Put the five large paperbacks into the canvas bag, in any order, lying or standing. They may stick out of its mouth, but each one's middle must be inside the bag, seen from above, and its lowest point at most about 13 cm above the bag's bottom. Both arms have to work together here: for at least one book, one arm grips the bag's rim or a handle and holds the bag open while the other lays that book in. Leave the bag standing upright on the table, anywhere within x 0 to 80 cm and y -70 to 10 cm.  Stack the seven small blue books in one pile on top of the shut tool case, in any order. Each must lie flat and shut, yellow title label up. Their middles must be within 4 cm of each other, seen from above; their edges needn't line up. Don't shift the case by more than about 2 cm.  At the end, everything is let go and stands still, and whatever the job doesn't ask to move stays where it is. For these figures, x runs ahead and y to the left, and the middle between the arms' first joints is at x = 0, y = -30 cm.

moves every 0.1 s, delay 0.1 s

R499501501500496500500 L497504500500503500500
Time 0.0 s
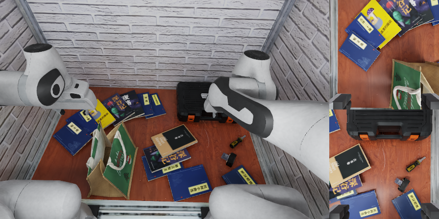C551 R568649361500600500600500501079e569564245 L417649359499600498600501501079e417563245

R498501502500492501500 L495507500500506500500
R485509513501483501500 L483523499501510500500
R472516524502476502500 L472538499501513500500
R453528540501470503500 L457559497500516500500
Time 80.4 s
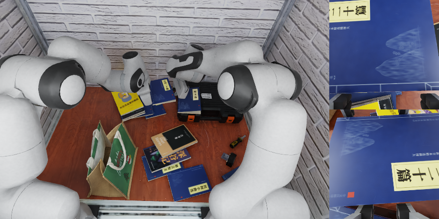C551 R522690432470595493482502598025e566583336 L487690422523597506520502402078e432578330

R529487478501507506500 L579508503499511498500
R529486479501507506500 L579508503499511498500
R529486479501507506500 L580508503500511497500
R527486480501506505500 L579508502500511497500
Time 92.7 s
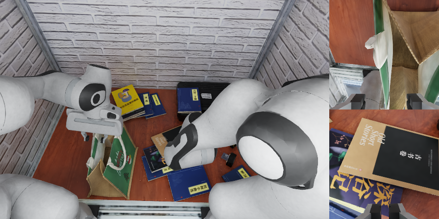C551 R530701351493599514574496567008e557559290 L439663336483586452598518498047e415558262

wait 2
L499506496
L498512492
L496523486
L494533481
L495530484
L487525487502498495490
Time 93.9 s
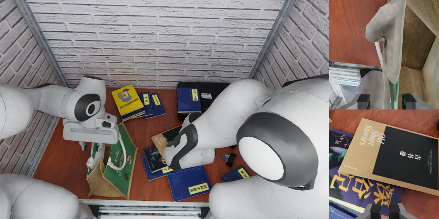C551 R530701351493599514574496567008e557559290 L434671331487585450599516501036e414558262

L483502497505497490494
L484501497505497490509
L487501496506498491500
L489501496506498492494
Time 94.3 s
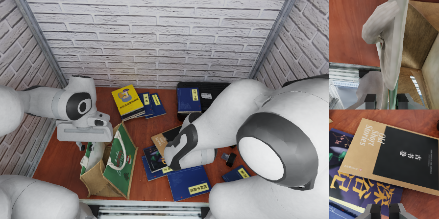C551 R529701351493599514574496567008e557559290 L429672331495586449599509505022e413558261

L490501496506498492494
L490501496506498492500
L491501496505498493505
L494502496505499494487
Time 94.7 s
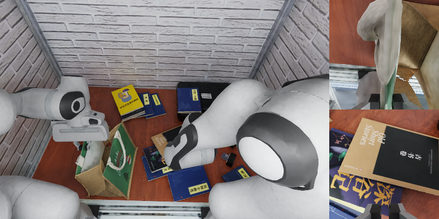C551 R529701351493599513574496567008e557559290 L427671332500586449600504507013e412559259

L496502496505499495487
L498502495505500496491
L499503495505499497491
L499503495505499497493
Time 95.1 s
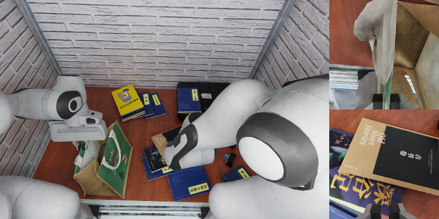C551 R529701351493599513574496567008e557559290 L426671332502586450600502508006e412559259

L499502495505499497500
L500502496505500497500
L501501496504500497500
L503501497
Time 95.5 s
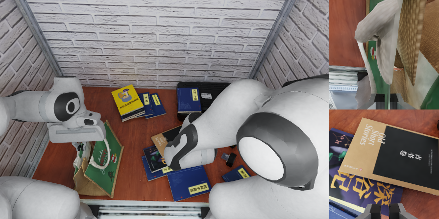C551 R529701351493599513574496567008e557559290 L425672331503588452600501508003e412560256

L504501498
L504500500
L503500501
L502500502
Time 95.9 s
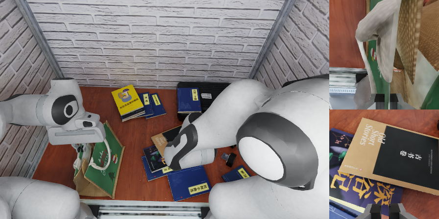C551 R529701351493599513574496567008e557559290 L425672330505589455600499508003e412561253

L500499503
L500499503
L499500503
L499499503
L500500503
L500500503
L500499503
L500500503
L500500502
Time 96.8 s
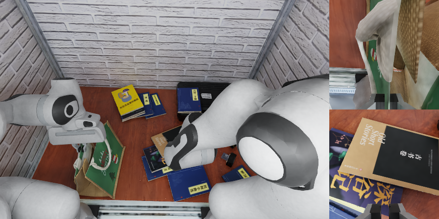C551 R529701351493599513574496567008e557559290 L425672330505589455600499508003e412560253

hold
hold
L493500500499498500497
L487499500499497500497
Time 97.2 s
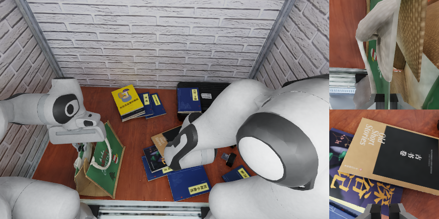C551 R529701351493599513574496567008e557559290 L425672331505589454600499508003e412560254

L473498501499493500497
L462497501499490500497
L452497501499489501497
L446498500499489502497
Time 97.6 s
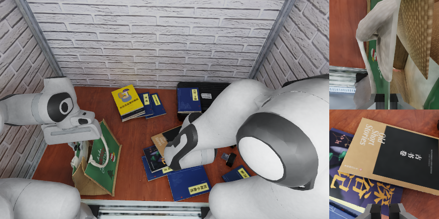C551 R529701351493599513574496567008e557559290 L420672332510589455599497516003e413560255

L447498499499489502497
L452499499499490502497
L461499498499493503497
L468499498498495503497
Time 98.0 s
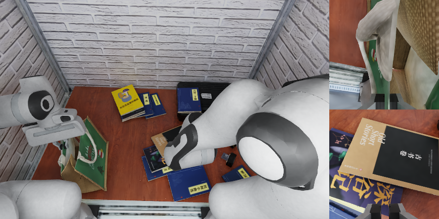C551 R529701351493599513574496567008e557559290 L406671332517589457595496529003e414560256

L473499498498496503497
L476500498498497503497
L478500498498498503497
L480500497498498503497
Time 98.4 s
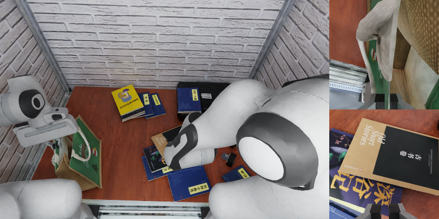C551 R529701351493599513574496567008e557559290 L400671333519588458593497536003e414559258

L482500497499499503497
L483500496
L483500496499500503497
L483500496499499503497
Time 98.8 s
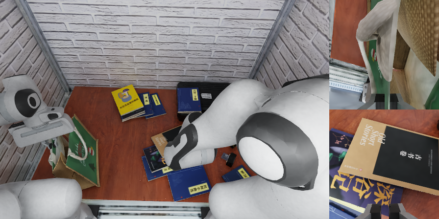C551 R529701351493599513574496567008e557559290 L396671333521588458592497538003e414559259

L486500496499500502521
L488500496499501502521
L491500496499501503519
L492500496499502503500
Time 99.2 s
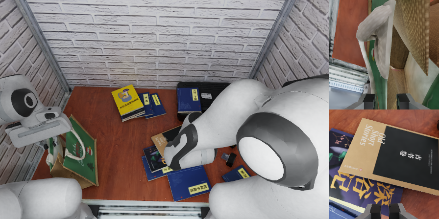C551 R529701351493599513574496567008e557559290 L394671334522588458591497540024e414559260

L493500495499502503500
L493500495499502503500
L495500495
L498500496
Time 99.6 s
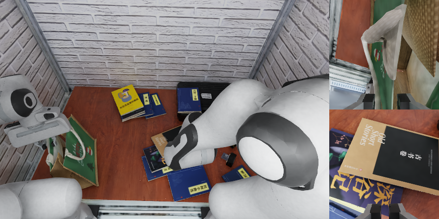C551 R529701351493599513574496567008e557559290 L393671333520588458592498539025e414558260

L501500497
L502500498
L503500499
L503500499
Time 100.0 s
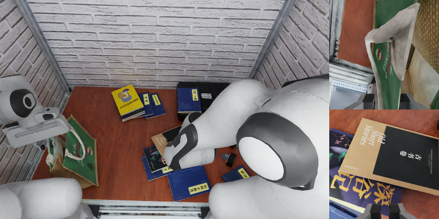C551 R529701351493599513574496567008e557559290 L392671333519588457592499539025e413559260

L503500499
L503500499
L502500499
hold
hold
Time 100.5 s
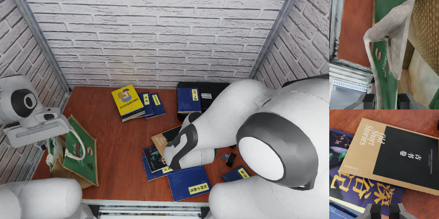C551 R529701351493599513574496567008e557559290 L392671333519588457592500539025e413559260

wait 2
R500495500 L500492500
R500491500 L500486500
R500479500 L500468500
R500467500 L500451501
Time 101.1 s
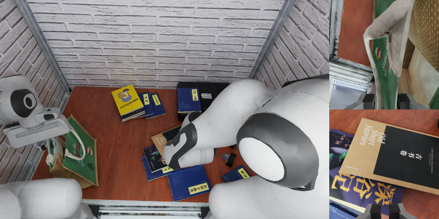C551 R529701351493599512575497566008e557559288 L392671332519588456592500539025e413559259

R501476500502499500518 L509449506504513497500
R502490500504498500518 L519455510506526494500
R504502498503498500509 L545472519507536491505
R506512496 L567485525506540490505
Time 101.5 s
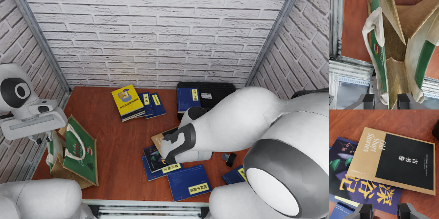C551 R528695352492599513575497566027e557558280 L394660333518588456595496532025e414561252

R506512497 L583494531505542489509
R504510498 L592497534504542488507
R503508499 L593499538505541487510
R503506500 L592501541504541486507
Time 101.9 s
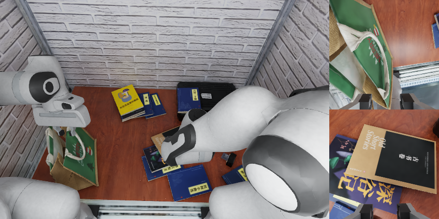C551 R529696351493599513575497566026e557558281 L414656338507590457599488490032e409561251

R503505500 L591504544503541486509
R503505500 L592507546502542486506
R503505500 L593512548502544486510
R503505499 L595517549501547486508
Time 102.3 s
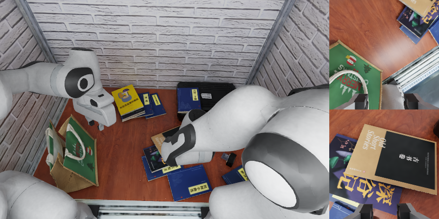C551 R529697351493599513574497567026e557559282 L443654348498593463580479444041e410559263

R502503500 L591524549501549485511
L588529548501551484507
L580535546502552484510
L574539544502552484507
